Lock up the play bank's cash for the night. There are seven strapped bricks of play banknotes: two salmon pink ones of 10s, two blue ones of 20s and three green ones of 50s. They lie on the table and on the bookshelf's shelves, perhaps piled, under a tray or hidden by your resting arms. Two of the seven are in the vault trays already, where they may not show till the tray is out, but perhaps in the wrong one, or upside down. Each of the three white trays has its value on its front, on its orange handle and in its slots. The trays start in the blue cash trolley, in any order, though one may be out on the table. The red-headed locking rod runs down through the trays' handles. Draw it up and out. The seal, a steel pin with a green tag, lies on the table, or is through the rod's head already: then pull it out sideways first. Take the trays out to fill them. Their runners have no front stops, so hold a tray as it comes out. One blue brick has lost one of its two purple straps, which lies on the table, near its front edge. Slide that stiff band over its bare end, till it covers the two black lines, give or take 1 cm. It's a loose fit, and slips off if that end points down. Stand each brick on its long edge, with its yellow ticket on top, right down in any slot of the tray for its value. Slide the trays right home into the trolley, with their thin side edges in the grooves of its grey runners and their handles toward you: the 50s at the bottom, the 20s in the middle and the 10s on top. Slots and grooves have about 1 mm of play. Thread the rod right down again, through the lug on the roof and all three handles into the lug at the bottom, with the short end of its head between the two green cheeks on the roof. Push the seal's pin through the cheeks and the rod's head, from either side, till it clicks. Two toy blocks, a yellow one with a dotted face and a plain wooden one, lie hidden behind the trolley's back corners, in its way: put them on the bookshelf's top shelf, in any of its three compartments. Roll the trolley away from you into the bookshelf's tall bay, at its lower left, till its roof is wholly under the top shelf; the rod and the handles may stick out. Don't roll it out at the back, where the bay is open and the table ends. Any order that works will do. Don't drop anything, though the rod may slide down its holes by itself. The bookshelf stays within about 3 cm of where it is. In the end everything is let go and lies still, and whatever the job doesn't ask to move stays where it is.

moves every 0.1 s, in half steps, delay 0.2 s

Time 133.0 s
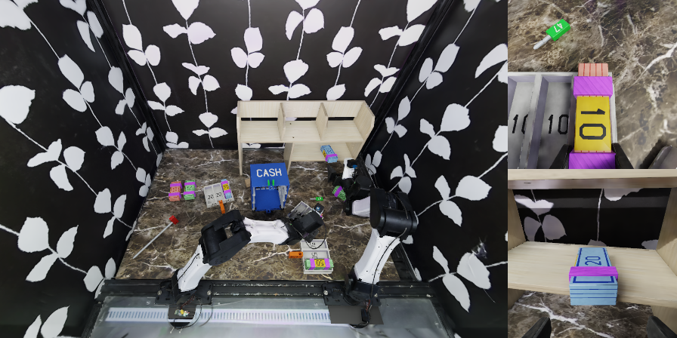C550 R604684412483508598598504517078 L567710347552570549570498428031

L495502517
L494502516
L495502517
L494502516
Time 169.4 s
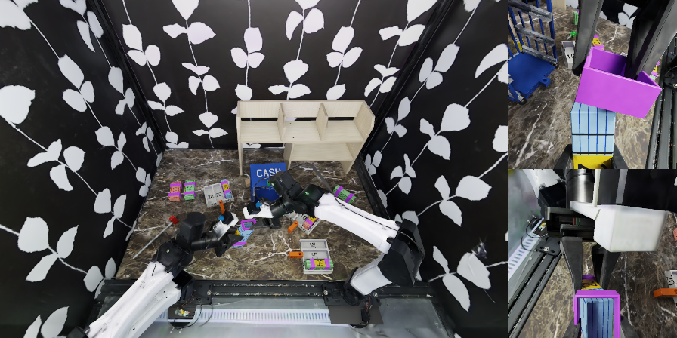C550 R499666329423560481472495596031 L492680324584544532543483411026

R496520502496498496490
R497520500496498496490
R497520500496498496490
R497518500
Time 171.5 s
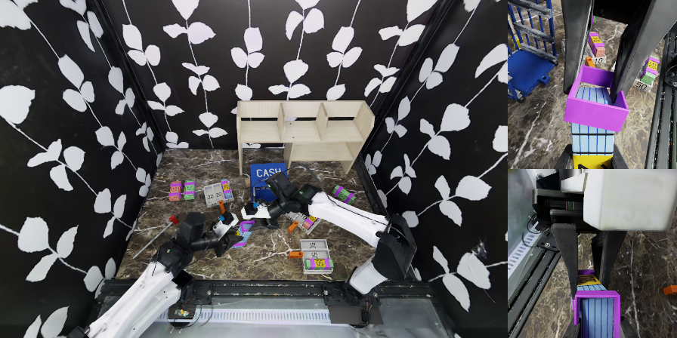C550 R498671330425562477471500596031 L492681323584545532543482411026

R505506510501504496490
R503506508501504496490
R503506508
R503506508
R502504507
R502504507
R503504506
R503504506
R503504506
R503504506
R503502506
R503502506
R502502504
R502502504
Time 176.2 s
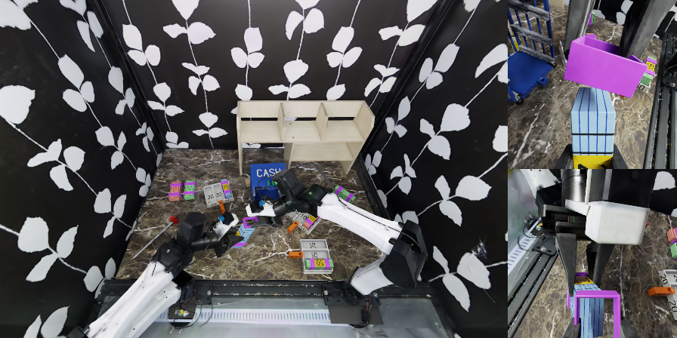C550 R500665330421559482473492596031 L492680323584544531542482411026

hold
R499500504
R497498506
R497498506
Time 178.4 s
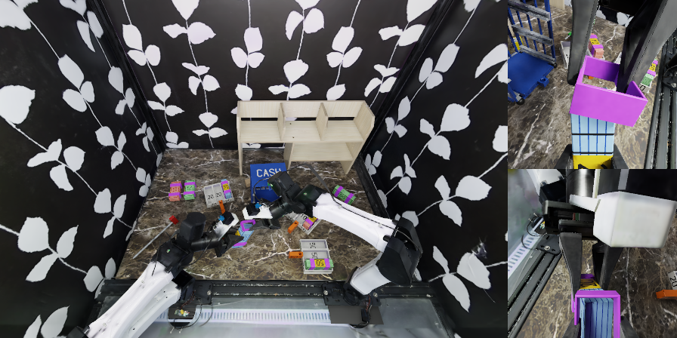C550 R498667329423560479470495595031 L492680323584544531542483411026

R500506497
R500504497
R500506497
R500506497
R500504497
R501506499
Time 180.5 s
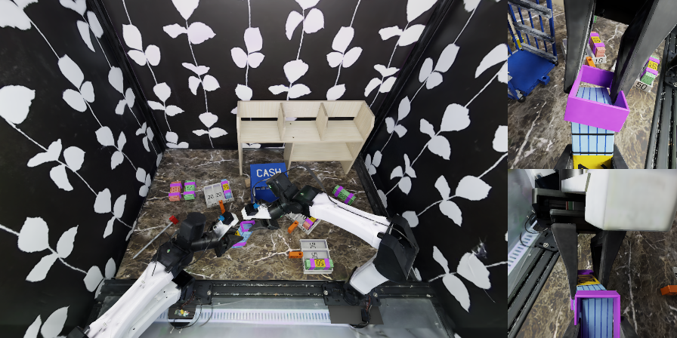C550 R498671330424562478471498596031 L492681323584545532543482412026

R506506508 L503496500
R506506508 L503496500
R506506508 L503496500
R506506508 L501496499
R505506507 L501496499
R505504507 L503496497
R503504506 L503496497
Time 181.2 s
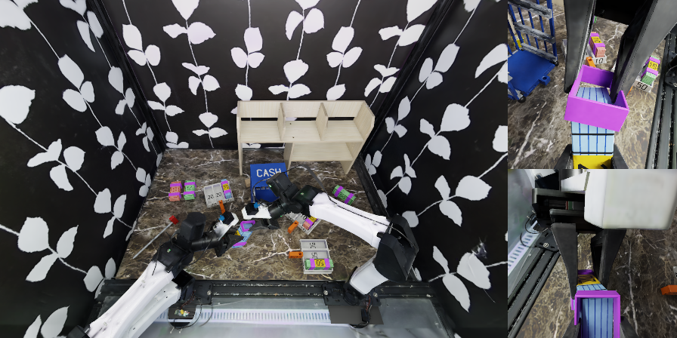C550 R498671330424561478471499596031 L492681324584545532543482412026

R503504506 L503496497
R503502503 L503496497
R503502503 L503496497
R503502503 L501496499
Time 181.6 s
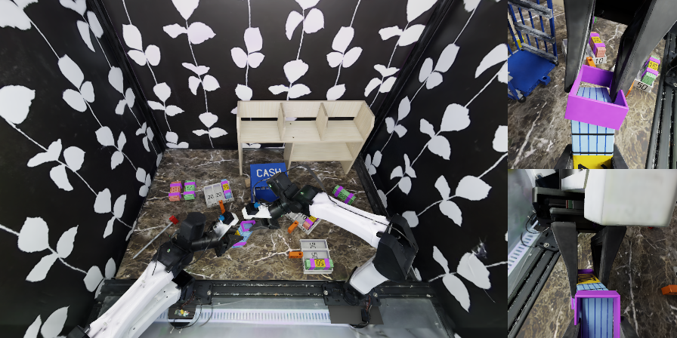C550 R498671330424561478471499596031 L492681324584545532543482412026

R502502504 L501496499
R502502504
R502502504
R502502504
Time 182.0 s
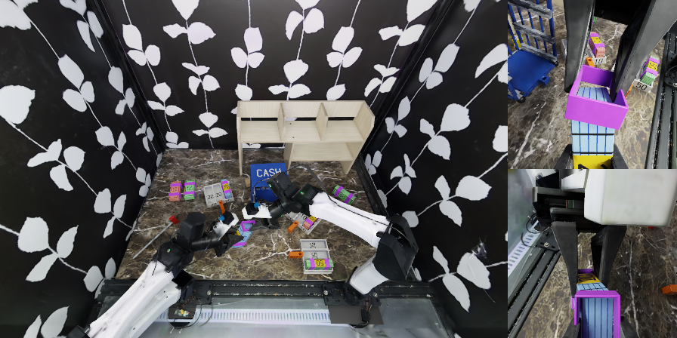C550 R498671330424561477471499596031 L492681324584545532543482412026

R500502503
R500502503
R500502503
R499502501500496503490
R497502500500490506490
R496504499496488507490
R494506497492488509490
R494506495489490509490
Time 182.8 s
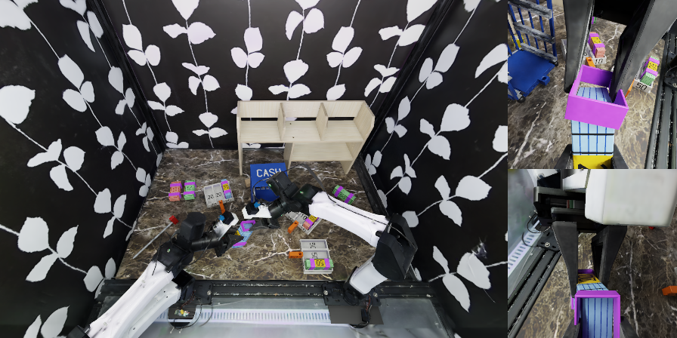C550 R498671330424561476469499595031 L492681324584545532543482412026

R494508495488490508490
R491508492485490508490
R491508489482490508490
R489510488482490508490
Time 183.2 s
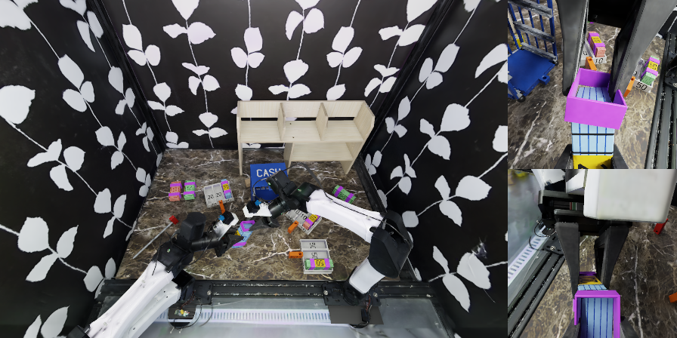C550 R498672331424557470466504594031 L492681324583545532543482412026

R489510488482490508490
R485512487482490508490 L501496501
R482512487485492508490 L501496501
R484510488490494508490 L501496501
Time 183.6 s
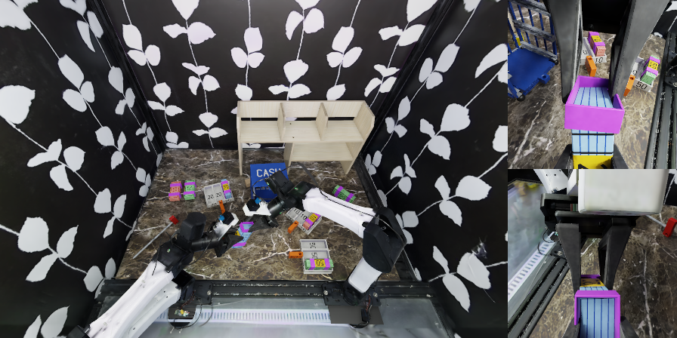C550 R497674330423552463463511592031 L492681323583545532543481412026

R485510487492494506490 L501496501
R485514487493494505490 L500496503
R485518484492494503490
R485518484493496502490
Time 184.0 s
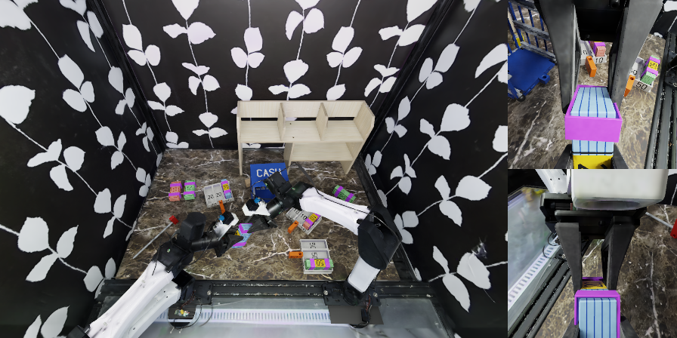C550 R496675330423549459461515591031 L492681324583545532543482412026

R487514485494496503490 L501496499
R491512486496496502490
R491510486
R492510488
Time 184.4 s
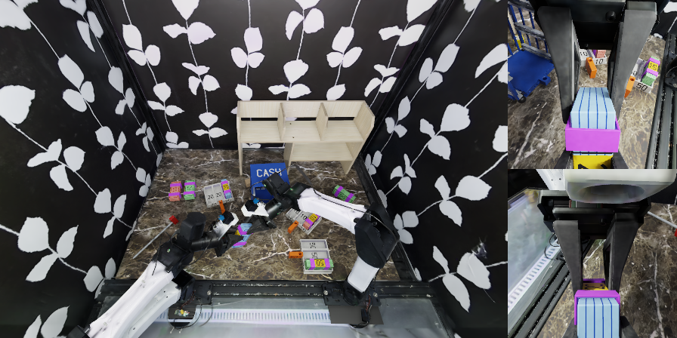C550 R496676330424549457460517590031 L492681324584545532543482412026

R492510488
R494508489
R494502492
R495500493
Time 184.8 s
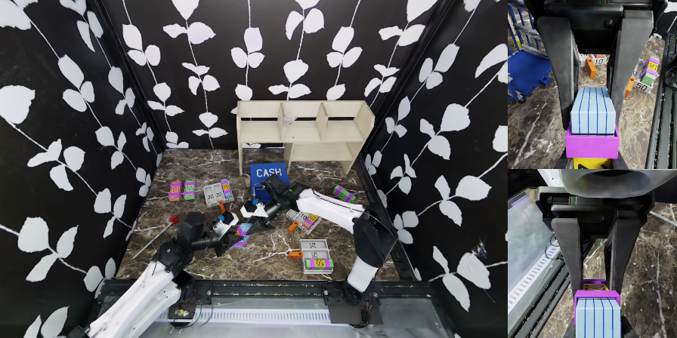C550 R495677329424548456459517590031 L492681324584544532543482411026

R497500494
hold
hold
hold
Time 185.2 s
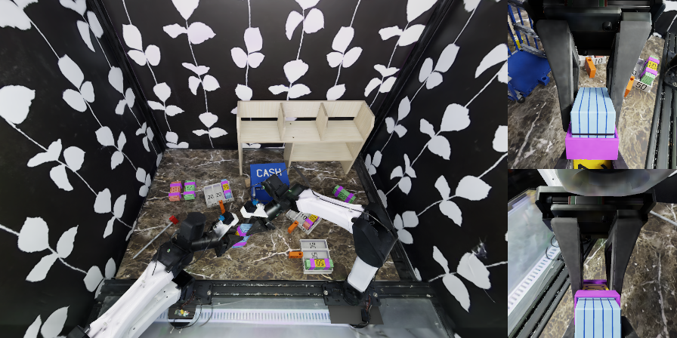C550 R495678329424548456459518590031 L492681323584545531543482411026

hold
R500498500500500503526
R500498500501500501526
R499496499500500503518
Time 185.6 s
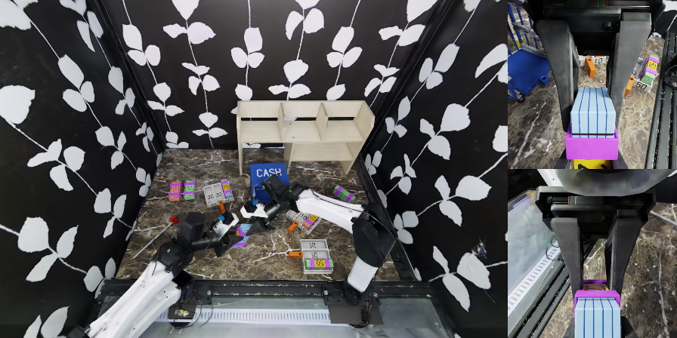C550 R495678329424548456460518590034 L492681323584545531542482411026

R498482496500498506500 L495512506497496506490
R498478493499498507500 L493520505495494509490
R500478494499498507500 L493520505495494509490
R500478494499496507500 L493520505495494509490
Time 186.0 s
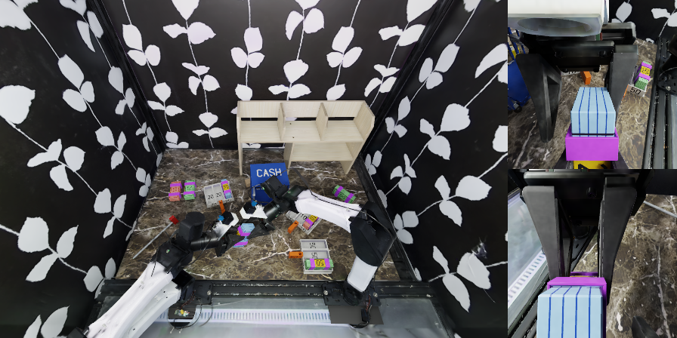C550 R495681330425550457461519590055 L493678323586541530539483410026

R500480494499496507500 L492518506496494507490
R501480493500496506500 L493514505496496504490
R501482496 L496508502
R521470495497496500500 L499506499
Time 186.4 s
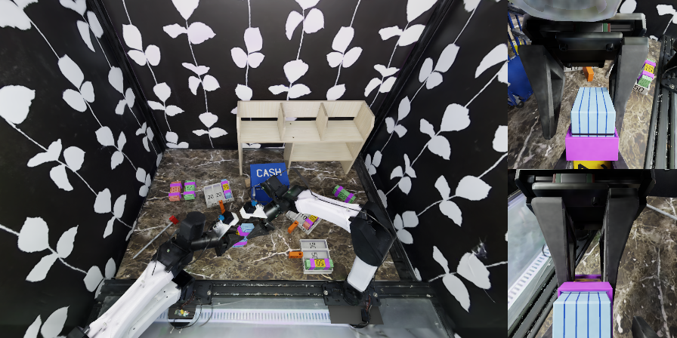C550 R495680329424549457461519590055 L493679323585543531541483411026

R541456494491494495500
R539432516497496500500
R536416543504502504500
R524440533504502504500
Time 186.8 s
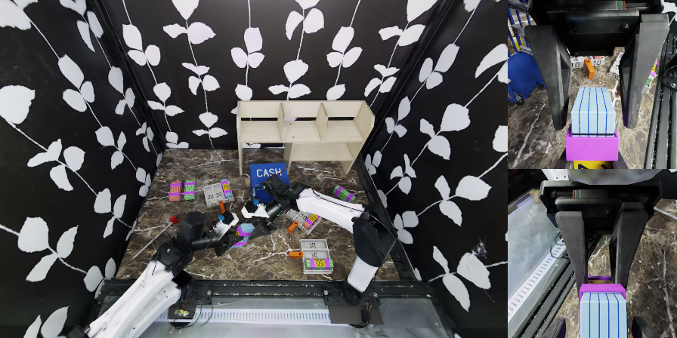C550 R497676329425548454459521589055 L492680323584544531542482411026

R516474512
R511502494
R508508494
R504506498
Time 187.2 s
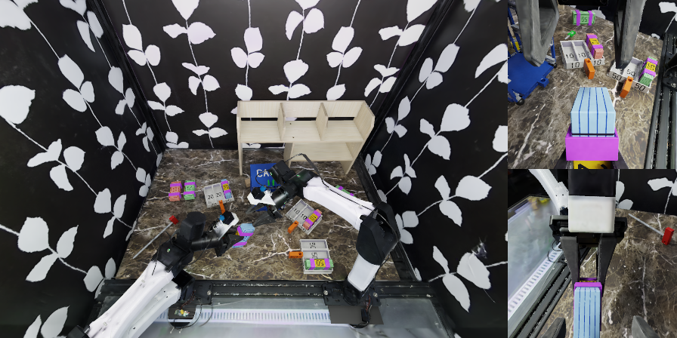C550 R500666334423547457460516590055 L492680323584544531542482411026

R503504500
R501504499
hold
hold
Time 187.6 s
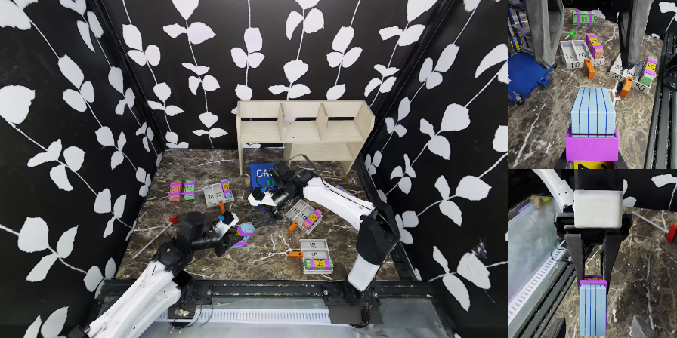C550 R501667334424547456459518590055 L492680323584544531542482411026

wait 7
R526514510499506489500 L492504512494492503490
R552528517499510477500 L481508524489486506490
R568534521499514472500 L477512531486482506490
R581538527500518467500 L472510540482478508490
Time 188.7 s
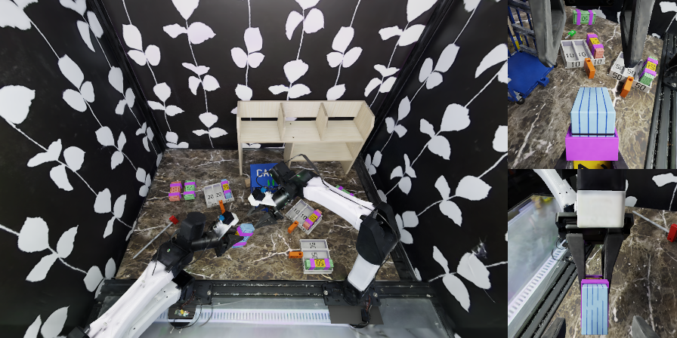C550 R502667334424548456460519590055 L492681324584545532543482412026

R588538528501518466500 L471502544482476508490
R593538528502518464500 L470496551483472507490
R579530517503514470500 L477494541488478505490
R577528516503514470500 L474498541486476506490
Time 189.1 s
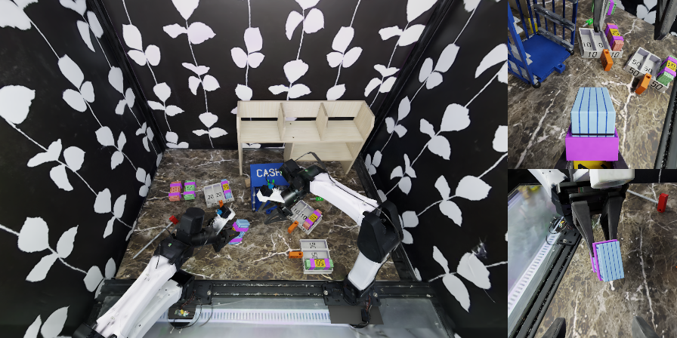C550 R512672340427557462472525593055 L488684330578551536553477419026

R582528517501516469500 L470498545483474507490
R592530526501520469500 L465498554482470508490
R577526519500516473500 L472496542486474506490
R577526516501514472500 L474498541485474508490
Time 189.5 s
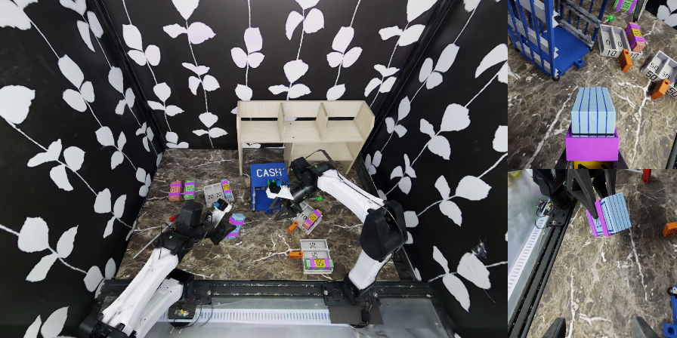C550 R522675346430565469483527595055 L484685336572556541563473427026

R579528517500514470500 L470502543483472507490
R589530524500518467500 L463498553482468508490
R576524520499516472500 L468498544486474506490
R576524520500516470500 L471500541483474507490
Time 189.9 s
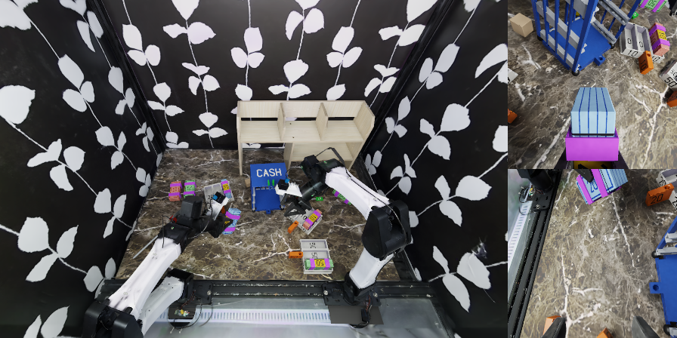C550 R531678351434571475493528596055 L481687341566562543570470435026

R578526524500516470500 L468500541483472507490
R588528531500518467500 L464502549481468507490
R575522527501514472500 L469500540485474508490
R575526527499514472500 L468502538483474507490
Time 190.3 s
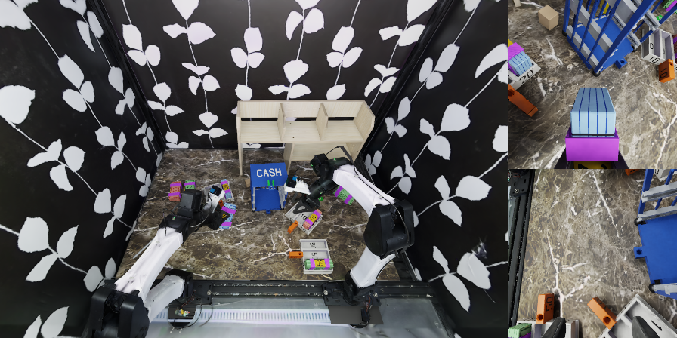C550 R544682356441579482508528596055 L476688349558568546579468448026

R578532530496516469500 L467504540482472508490
R590536535495520466500 L461506546479468508490
R575532527494518471500 L466504537482474508490
R575530525494518471500 L465504536482472508490
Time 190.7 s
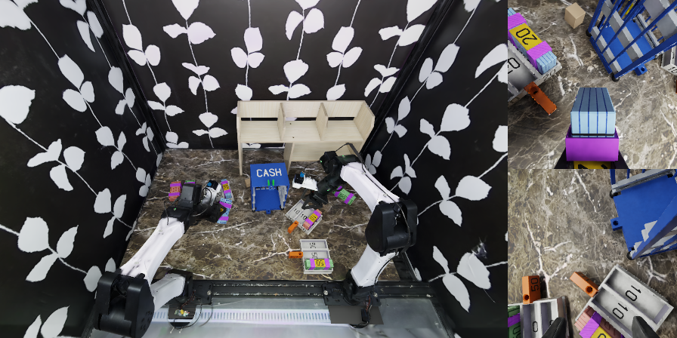C550 R554684362448585488520525595055 L472689355550573547585467460026

R581530527493520469500 L464506537482470508490
R594534533493524466500 L461508543478468510490
R579530523491520471500 L466506534482472508490
R578530522491520471500 L465506533482472508490
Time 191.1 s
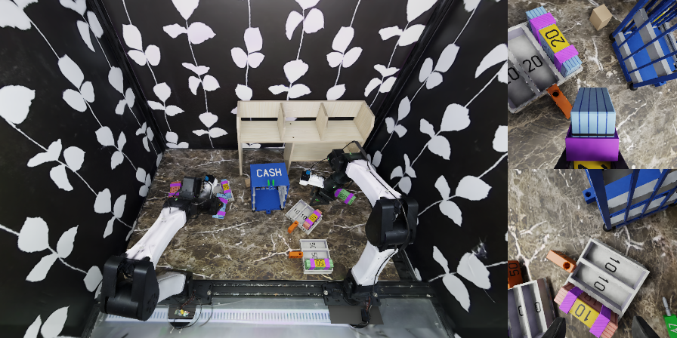C550 R563687367455589492529522593055 L469690361544577546590467471026

R581528524493520469500 L463508532479472508490
R592530532494524468500 L459510539478468510490
R578528524494520471500 L466508531481472509490
R578528524494520471500 L465510527479472508490
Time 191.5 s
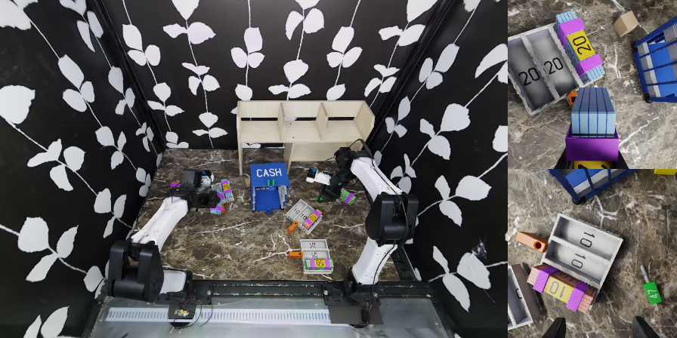C550 R575690374466594496542519589055 L464691368535582544594468485026

R582528528493522469500 L462510527478470510490
R595530538494526468500 L458512535475468510490
R582528526494522471500 L464512524478472510490
R582528523494520471500 L463512523478472510490
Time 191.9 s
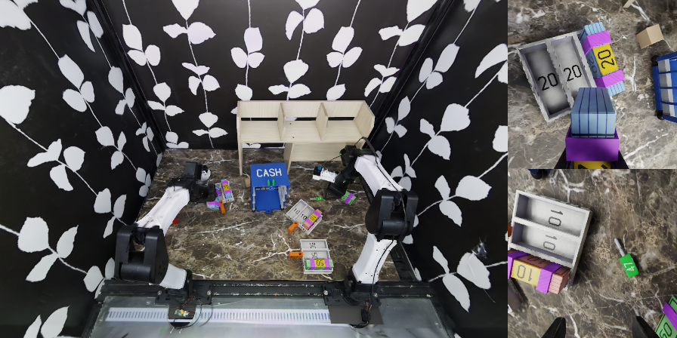C550 R584693378474597497551516585055 L461692373529586542595470496026

R583526524493522469500 L462512525476472511490
R597528533493524466500 L459512533474468511490
R580526521493522472500 L464512522478474510490
R575526519493520475500 L468512520482476508490
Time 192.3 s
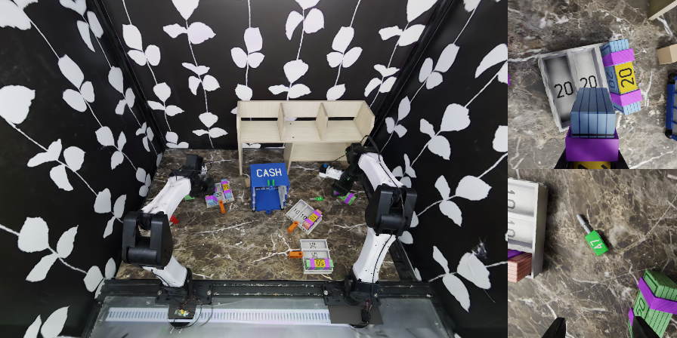C550 R595696383485599499561510579055 L457693379522590538596473509026

R565524521495516479500 L471510520485480508490
R564522528496516480500 L475508528488482508490
R559524521495514482500 L475508528490482508490
R550522513495512485500 L477508517489484506490
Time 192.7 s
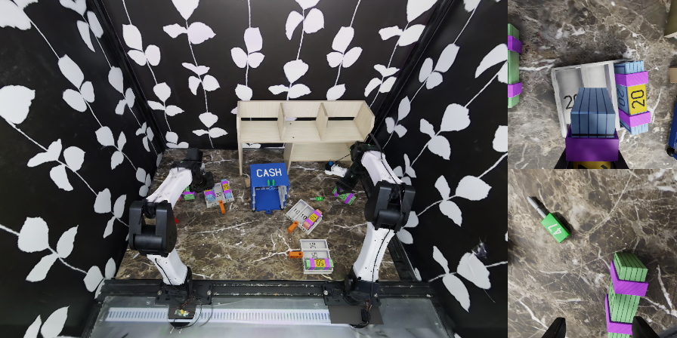C550 R606699390494600500569504572055 L454693387516592535595476520026

R536516502495510488500 L481516507492486506490
R527510497495508490500 L483522501492490506490
R521508498495506490500 L486528498493492505490
R520508496495504490500 L486534498493492505490
